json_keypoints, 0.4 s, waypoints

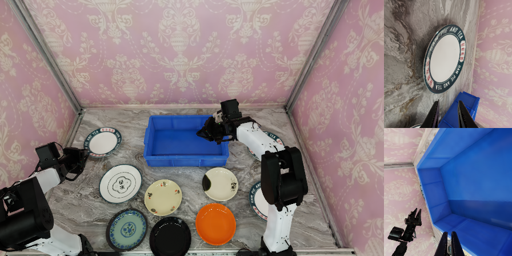R 449 -78 154, 31 72 -62, -26 -57 -78, 7. L 393 404 94, 79 -15 -59, 58 -10 81, 25. Camera -118 -49 887, 63 0 -78, 0 -100 -1
{"right": {"points": [411.5, -164.3, 229.1, 452.3, -70.5, 164.9, 445.4, -85.8, 143.8]}, "left": {"points": [297.7, 422.5, 165.0, 406.0, 402.2, 112.5, 380.0, 406.5, 76.3]}}

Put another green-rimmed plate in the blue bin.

{"right": {"points": [339.5, -301.7, 224.3, 419.6, -235.0, 160.9, 396.3, -252.7, 128.1]}, "left": {"points": [297.6, 422.5, 165.0, 405.6, 402.1, 112.0, 380.0, 406.3, 76.4]}}
